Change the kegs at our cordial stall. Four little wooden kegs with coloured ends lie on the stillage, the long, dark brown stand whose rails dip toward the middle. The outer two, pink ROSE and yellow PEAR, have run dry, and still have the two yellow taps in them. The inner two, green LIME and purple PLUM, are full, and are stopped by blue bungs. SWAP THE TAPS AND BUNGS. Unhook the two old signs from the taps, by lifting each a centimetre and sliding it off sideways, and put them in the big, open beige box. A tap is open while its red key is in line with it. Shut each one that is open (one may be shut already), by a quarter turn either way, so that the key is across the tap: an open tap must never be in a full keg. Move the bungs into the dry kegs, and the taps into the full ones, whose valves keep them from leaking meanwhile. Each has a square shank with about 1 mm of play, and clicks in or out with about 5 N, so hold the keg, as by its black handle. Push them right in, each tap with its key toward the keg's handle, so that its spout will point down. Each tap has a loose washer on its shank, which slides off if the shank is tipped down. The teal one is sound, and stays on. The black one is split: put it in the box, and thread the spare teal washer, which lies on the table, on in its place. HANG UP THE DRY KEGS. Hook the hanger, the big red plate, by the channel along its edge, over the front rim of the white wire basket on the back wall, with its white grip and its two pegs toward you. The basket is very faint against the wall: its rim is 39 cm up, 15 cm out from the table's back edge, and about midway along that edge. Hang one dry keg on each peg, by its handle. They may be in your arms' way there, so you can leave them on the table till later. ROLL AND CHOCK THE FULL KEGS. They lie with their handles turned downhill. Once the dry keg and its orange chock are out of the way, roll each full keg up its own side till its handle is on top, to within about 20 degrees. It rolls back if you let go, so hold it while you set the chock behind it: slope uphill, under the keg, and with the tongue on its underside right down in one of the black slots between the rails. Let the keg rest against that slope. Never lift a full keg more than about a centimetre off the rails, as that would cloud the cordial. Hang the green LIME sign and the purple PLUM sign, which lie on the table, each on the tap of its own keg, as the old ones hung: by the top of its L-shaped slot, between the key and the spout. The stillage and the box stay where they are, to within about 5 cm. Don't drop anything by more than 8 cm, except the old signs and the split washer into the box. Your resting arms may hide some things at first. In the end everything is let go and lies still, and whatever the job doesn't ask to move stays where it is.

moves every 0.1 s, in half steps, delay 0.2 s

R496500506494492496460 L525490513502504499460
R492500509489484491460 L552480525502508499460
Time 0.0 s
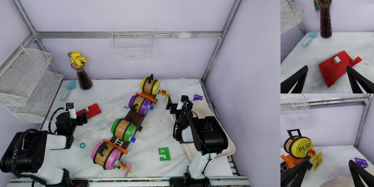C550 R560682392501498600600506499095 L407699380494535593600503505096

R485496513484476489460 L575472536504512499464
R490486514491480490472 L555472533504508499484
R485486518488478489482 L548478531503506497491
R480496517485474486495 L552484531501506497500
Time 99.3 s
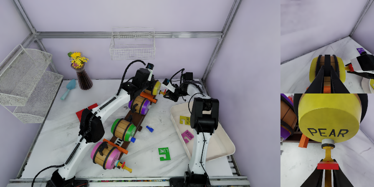C550 R544699409435568534544497590019 L521670419542547578588499453014

R505502503 L494500506
R503502503 L492500507
L494500506
L494500506
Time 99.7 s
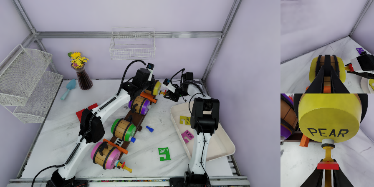C550 R544699408435569533544497590019 L521670418542547577588498453014

L494500506
L494500506
L493500504
L493500504
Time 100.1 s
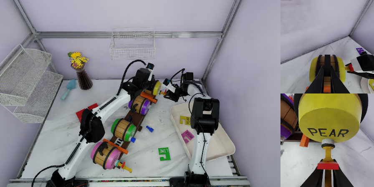C550 R544699408436569533544497590019 L521670418542547577588498453014

L493500504
L493500504
L493500504
R505506503499502496490 L476518510499492509490
R509510503496504495490 L459534516495488516490
R512516504494508494490 L444552521493484523490
R516520505491510492490 L426568526490480528490
R536530501487514487490 L417572529490476533490
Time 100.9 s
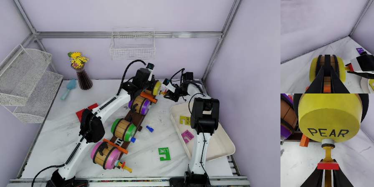C550 R544698408437570533544497590019 L521670418542547577588498453014

R557540494482518485490 L407576532488474535490
R564544490480520485490 L406570533490474535490
R563548488480520485490 L411564531490476533490
R554544491483518487490 L416566527490478533490
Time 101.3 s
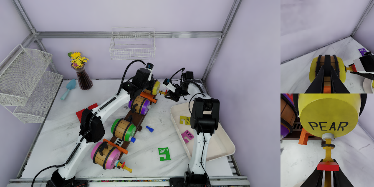C550 R546699408440573533545498589019 L520670420539547579589500455014

R521532493489510499490 L430566519488484529490
R466512499498496513490 L468574498482496523490
R434496503506486523490 L499582479479504519490
R422488507509482529490 L524564469480512511490
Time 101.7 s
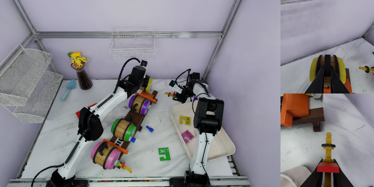C550 R560703407454582534555496584020 L509669426527547584594507466014

R417482510512482530490 L539552464483516506490
R419478510512482530490 L550542460485518501490
R428482507509484529490 L548540461485518501490
R432480505509484529490 L553534462487520498490
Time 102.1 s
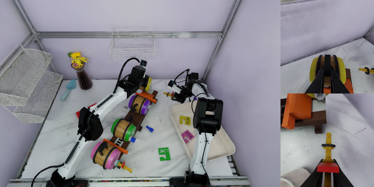C550 R557703407451581534553496585020 L508669426526546585594507467014

R434480505509484527490 L558526460488522496490
R434480505509484527490 L564522458489524493490
R434482505509486527490 L568518457489524491490
R437480506509486527490 L572514455491526490490
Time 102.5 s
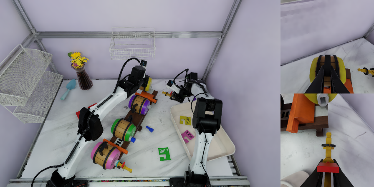C550 R555702407449579534551496586020 L508669426526546585594507467014

R438480503508486525490 L576510454490526489490
R438480503508486525490 L579506453491528486490
R438480503508486525490 L583502452493528485490
R438480503508486525490 L583502452493528485490
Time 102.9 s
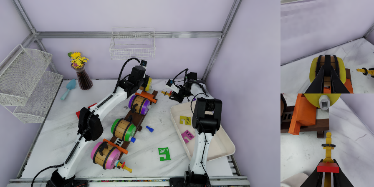C550 R554702408447577535550495587020 L508669426526546585594507467014

R442482502507486523490 L581502452493528485490
R444482502507488523490 L576502456493526485490
R446482501506488523490 L567502461493524485490
R446482501506488523490 L562502465494522487490
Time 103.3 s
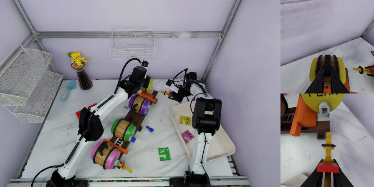C550 R553701408446577535549495587020 L511669425529547584593506464014

R451482499505488522490 L560502466494522487490
R464486499504492518490 L556502467494520487490
R479490499501496515490 L546502474494516489490
R489494497499498511490 L529500484496512493490
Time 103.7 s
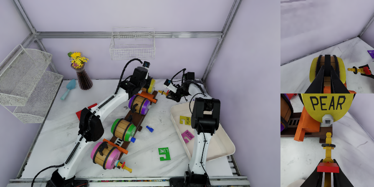C550 R548700409441573535545495589020 L514670423533547582592505461014

R494496500498500507490 L513500494498506494490
R498498501 L508498498499506496490
R499496503 L506500498
R499496503
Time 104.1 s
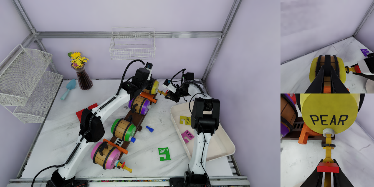C550 R546699408438571533545497589020 L519670420538547580590500456014

R501498504 L494500502
R501498504 L492500502
R501498504 L490500503
R501498504 L490500503
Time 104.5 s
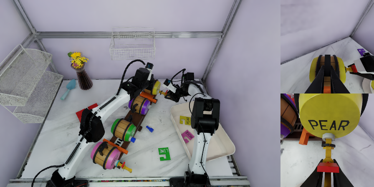C550 R546699408437570533545498589020 L520670420541547578589498454014

R501498504 L490500503
R501498504 L490500503
R499498504 L492500502
R499498504 L492500502
R499498504 L494500500
L494500500
L496500499
L496500499
hold
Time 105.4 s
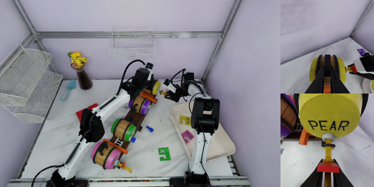C550 R545699408437570533545498589020 L520670420541546578589498454014

R506498498 L480526502493494511490
R510498497 L464552506489490518490
R511498496 L456568508485488524490
R514498491 L458566505487490523490
R523498486 L459566505487490523490
R530498484 L470552504489492518490
R534498481 L477542501490494516490
R534498481 L483534499491496511490
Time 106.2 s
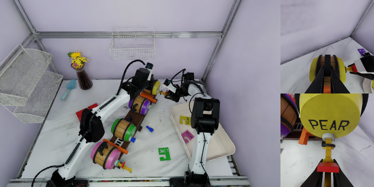C550 R546699408436570533544497590019 L520670420541547578589499454014

R530498482 L485532501493496511490
R528496482 L489526499494496508490
R528496482 L491520499494498508490
R530498482 L493514498496498506490
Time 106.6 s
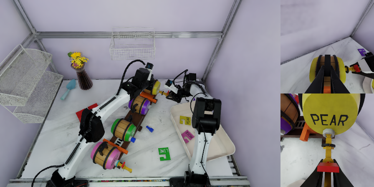C550 R548699407435569533543497590020 L520670420541547579589499454014

R527498479 L497510497497498503490
R522500476 L499504498
R517502474496500495490 L501498497498500501490
R512502473494500496490
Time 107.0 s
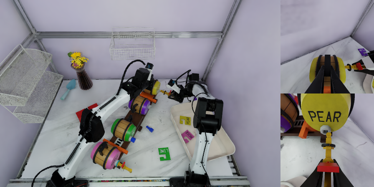C550 R551699408435568535544496590020 L520670420541547579589499454014

R510500473494500496490
R510500473494502496490
R508500474494502496490
R508500474492502496490
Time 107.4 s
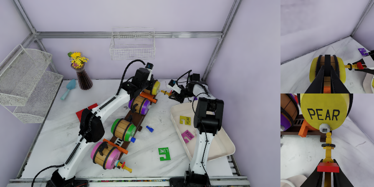C550 R552699407435568535543495590020 L520670419541547578589500454014

R509498476494502496490
R508498480494502496490
R508502485495502497490 L503502503
R505508490 L503502503
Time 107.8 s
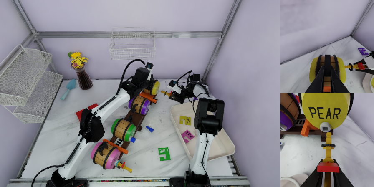C550 R553698406435568534544496590020 L519669419540548578589500454014

R504510494 L504504505
R503508497 L504504505
L503502503
L503502503
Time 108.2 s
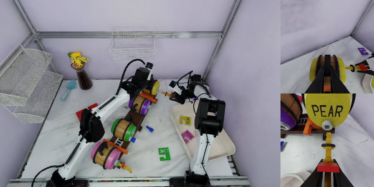C550 R553699404436569533544498590020 L519669419540548578589500454014

L503502503
hold
hold
hold
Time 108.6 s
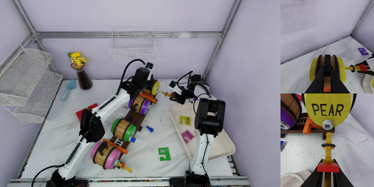C550 R553699404436569533544498590020 L519670419540548578589500454014

hold
hold
L500498500502500499539
L500498500502500499539
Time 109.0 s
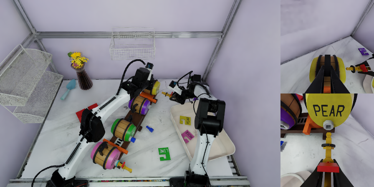C550 R553699404436569533544498590020 L520670420540548578589500454014

L499502498500500500528
L496510495
L496516493495500504500
L494516494495500504500
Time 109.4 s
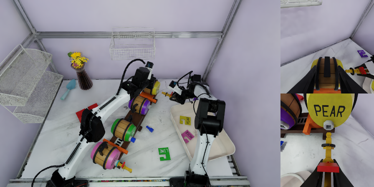C550 R553699404436569533544498590020 L520668420541544580589499454052

L486502477495500504500
L479474461
L472446446503502497500
L470436440507506496500
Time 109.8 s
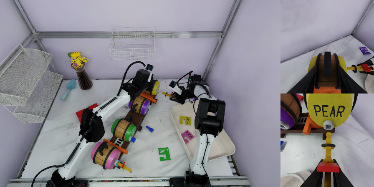C550 R553699404436569533544498590020 L519673419540549578589500455052

R486480483500494500490 L474434441511512490500
R474462466501488502490 L479440444513520487500
R457444451499484503490 L485450448513524487500
R443432441499480504490 L489454455513526487500
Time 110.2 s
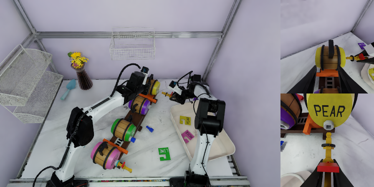C550 R553698403436570533543497590020 L511670408540551576588500453052

R430436434498478507490 L491458459513528487500
R422448429494476508490 L483458455515528487500
R422454429490476509490 L479458450515530487500
R424456430490476509490 L478456446515532487500
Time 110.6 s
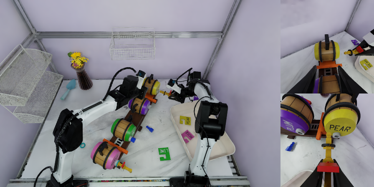C550 R548688398434569531537494593020 L508669401549548573584498445052

R424456428491476511490 L479450442517536486500
R424452428493476511490 L477452436517538486500
R423452426493476511490 L475456430515540487500
R423458424493474511490 L474460426515542487500
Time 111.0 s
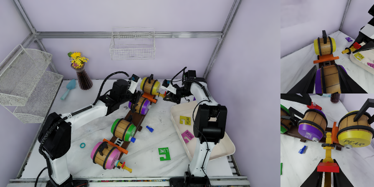C550 R538681390430568523527496596020 L502668393559545567576496436052

R422464422493474511490 L474462422515544487500
R424470422490474509490 L473466418515544487500
R423472420490476509490 L473466416515546487500
R422474422490476509490 L472468414515546487500
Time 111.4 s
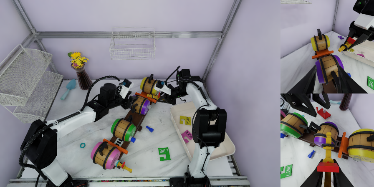C550 R527674381426566514516496599020 L495666382571540558565494424052

R423476420491476511490 L472468414515546487500
R422480422491476511490 L471472411515546487500
R424484422490476509490 L470474409515548487500
R428488427490478509490 L471476413513546487500
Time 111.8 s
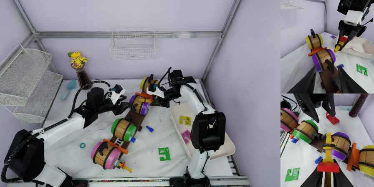C550 R516670371424564505503497600020 L487664371582534547551494414052

R448490443490484508490 L484480432511538490500
R457494451490486508490 L490482438510534491500
R461496458492488507490 L490490442508532493500
R460498456492488507490 L486492446506528494500
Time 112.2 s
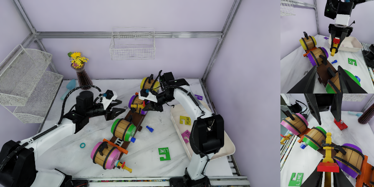C550 R506669362422563496492497600020 L482662361590527535537495407052

R463498457492490507490 L486490452506526494500
R469496464492492507490 L489492455503522497500
R474496471494494506490 L491498461501520497500
R474496473494494506490 L492502463499518498500
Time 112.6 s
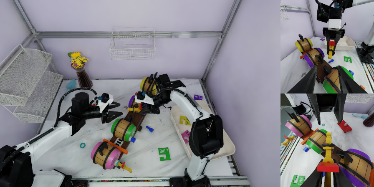C550 R502669358422562491487499599020 L479660356593524527528498404052

R476496472493494504490 L493504465499518498500
R476496472493494504490 L493504465499516498500
R477496474493494504490 L491500467499516498500
R482496477493494504490 L494500470497514499500
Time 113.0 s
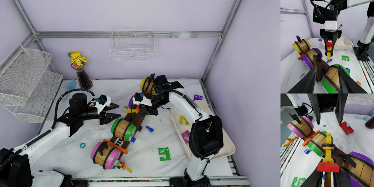C550 R499669356422561488484499599020 L478660353595522522523499403052

R487496481493496504490 L497500478497512499500
R490496482493498504490 L500502481497510499500
R491496484493498504490 L501502483497508499500
R491496484493498504490 L499502484497508499500
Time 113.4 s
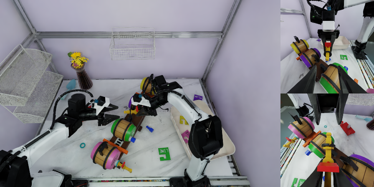C550 R498669355422561487483499599020 L477660351596522520521499402052

R491496484493496504490 L499502484497508499500
R493496485495498504490 L499500485497506499500
R496498489 L501500489
R498500492 L500502494
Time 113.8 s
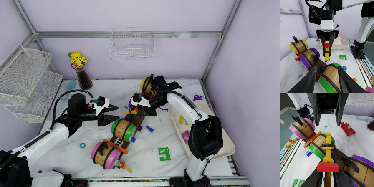C550 R497669354421560486483500598020 L477660350596522518519499402052

hold
hold
hold
hold
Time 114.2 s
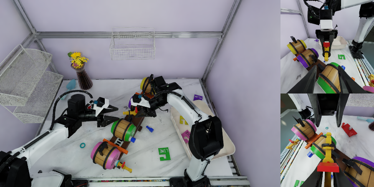C550 R496668353421559485482501598020 L477660349596521516517498402052

hold
L515502506
L528504510
L539508515
L546510519
L545506523
L540500525503492497500
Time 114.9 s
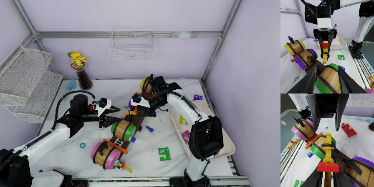C550 R496668353421559485482501598020 L481662349597522514515497401052

L534494527503492497500
L523490524505492496500
L522490522503494497500
L522490522503494497500
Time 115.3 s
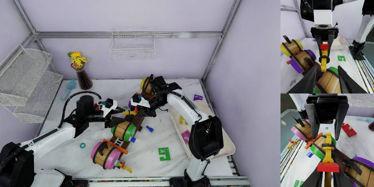C550 R496668353421559485482501598020 L486663350596522515516496401052

L526492521503496497500
L528490520503496497500
L528486520505496496500
L521482520505494496500
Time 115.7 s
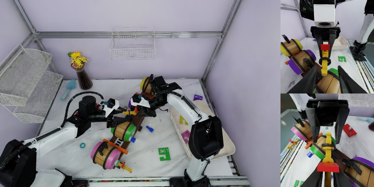C550 R496668353421559485482501598020 L487665350596522515516495401052

L515480520507494496500
L513480519505494496500
L512482517506496498500
L512484517506496498500
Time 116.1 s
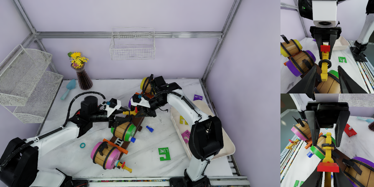C550 R496668353421559485482501598020 L489665351596522516517496402052

L512484517506496498500
L508488512
L505494509
L502496506
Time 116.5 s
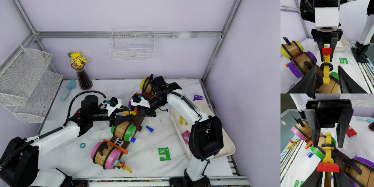C550 R496668353421559485482501598020 L490663352596521517518497402052

hold
hold
hold
hold
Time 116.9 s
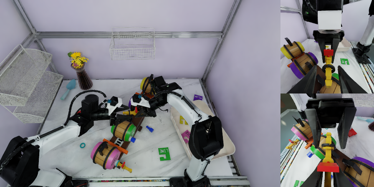C550 R496668353421559485482501598020 L490663353596521518519498402052

L499500498500502500460
L499500498500502500460
L499500498500502500467
L500502500500500500471
L499500498500500500471
